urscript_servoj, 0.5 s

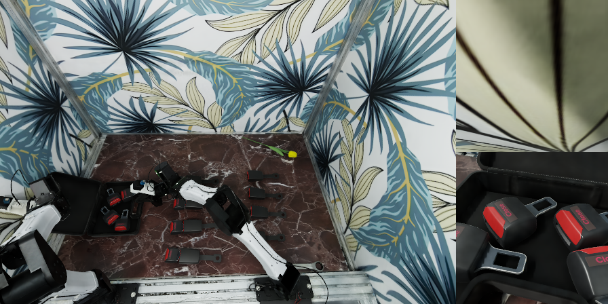R joints 48 150 116 -2 -49 -31, 328 254 55, -21 90 -38, 97 24 2, 0. L joints 32 83 46 -12 -48 -41, 230 590 142, -1 86 -51, 100 2 1, 92. Camera -74 -72 894, 61 -6 -79, -4 -100 4
servoj([0.8355, 2.6120, 2.0271, -0.0395, -0.8592, -0.5495]) # right
rq_move(255) # right
servoj([0.5563, 1.4504, 0.8083, -0.2019, -0.8316, -0.7203]) # left
rq_move(2) # left

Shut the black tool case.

servoj([0.8354, 2.6248, 2.0090, -0.0406, -0.8463, -0.5530]) # right
servoj([0.5760, 1.4735, 0.8068, -0.1678, -0.8199, -0.7043]) # left
rq_move(28) # left
